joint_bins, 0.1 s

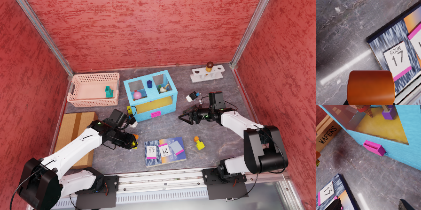R joints 6 82 39 -9 -57 -12, 286 -136 120, 25 85 -45, 71 -48 -51, 60. L joints -32 70 43 -48 23 -11, 161 127 84, -1 -44 -90, -41 -82 40, 28. Camera -119 4 887, 53 -1 -85, -6 -100 -2

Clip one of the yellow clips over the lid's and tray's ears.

133 130 124 141 126 111 175 127 139 136 133 130 145 49
